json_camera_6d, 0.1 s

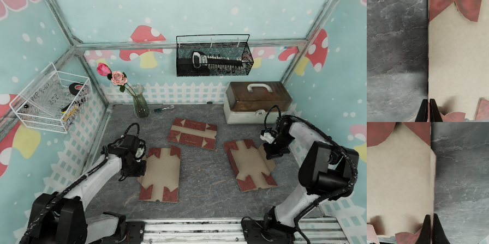R 430 178 794, -4 68 73, 99 -8 13, 1. L -206 241 749, 10 53 85, 99 -2 -10, 2. Camera 797, 0 -62 -78
{"right": {"position": [0.430, 0.178, 0.794], "rotation": [-0.144, -0.730, 0.668, 0.989, -0.078, 0.129], "gripper": 0.001}, "left": {"position": [-0.206, 0.241, 0.749], "rotation": [0.041, -0.851, 0.524, 0.994, -0.016, -0.104], "gripper": 0.002}}

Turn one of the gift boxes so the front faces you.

{"right": {"position": [0.426, 0.170, 0.800], "rotation": [-0.009, -0.771, 0.636, 1.000, 0.008, 0.024], "gripper": 0.000}, "left": {"position": [-0.218, 0.246, 0.750], "rotation": [-0.023, -0.860, 0.509, 0.999, -0.033, -0.010], "gripper": 0.000}}
